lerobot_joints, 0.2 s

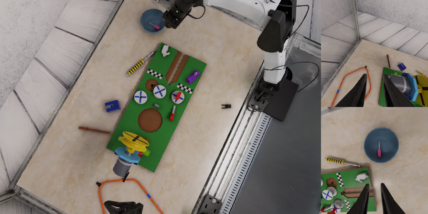R joints -4 123 113 -64 -4 7, 482 -328 131, 29 5 -96, -17 -98 -10, 26. L joints -1 62 60 -29 -9 -17, 348 325 287, 86 14 -50, 26 -95 18, 33. Camera 318 72 845, 6 -12 -99, -89 -46 0
{"right_j1.pos": -3.7, "right_j2.pos": 122.8, "right_j3.pos": 112.5, "right_j4.pos": -63.6, "right_j5.pos": -3.7, "right_j6.pos": 6.9, "right_grip.pos": 28, "left_j1.pos": -1.4, "left_j2.pos": 61.7, "left_j3.pos": 60.0, "left_j4.pos": -28.8, "left_j5.pos": -9.1, "left_j6.pos": -17.2, "left_grip.pos": 35}

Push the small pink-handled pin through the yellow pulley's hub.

{"right_j1.pos": -4.2, "right_j2.pos": 133.9, "right_j3.pos": 126.3, "right_j4.pos": -69.3, "right_j5.pos": -2.3, "right_j6.pos": 5.0, "right_grip.pos": 24, "left_j1.pos": -1.5, "left_j2.pos": 62.0, "left_j3.pos": 61.6, "left_j4.pos": -24.8, "left_j5.pos": -6.0, "left_j6.pos": -16.9, "left_grip.pos": 35}
